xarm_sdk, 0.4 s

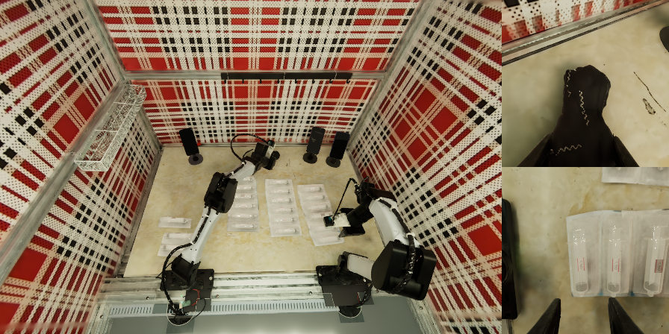R 150 -308 97, -4 25 -97, 100 7 -2, 45. L 582 -66 34, 60 -49 -63, -58 -81 8, 51. Camera -156 80 910, 62 -3 -78, -3 -100 2
right.set_servo_cartesian([149.7, -307.8, 97.4, -178.8, -14.6, 93.7])
right.set_gripper_position(408)
left.set_servo_cartesian([582.1, -65.9, 34.1, 172.5, -50.6, -29.8])
left.set_gripper_position(466)

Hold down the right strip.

right.set_servo_cartesian([149.7, -307.9, 97.4, -178.8, -14.5, 93.7])
right.set_gripper_position(406)
left.set_servo_cartesian([581.2, -66.3, 33.5, 172.1, -50.1, -29.5])
left.set_gripper_position(740)
